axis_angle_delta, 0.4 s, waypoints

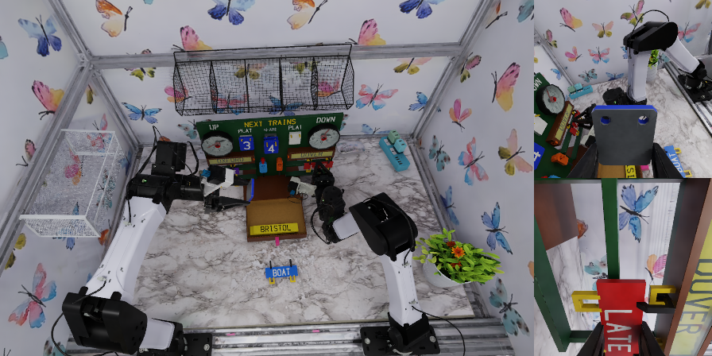R 521 -142 113, 100 4 0, 0 -1 100, 31. L 284 90 347, 1 -97 -26, -97 5 -23, 43. Camera -89 36 945, 57 0 -82, -3 -100 -2

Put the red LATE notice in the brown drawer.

right position: -3.8 1.4 -0.3; rotation: -0.04 1.00 0.03 7.5; gripper: 2.0
left position: -6.6 2.1 -6.5; rotation: 0.75 0.01 0.66 12.6; gripper: 3.2
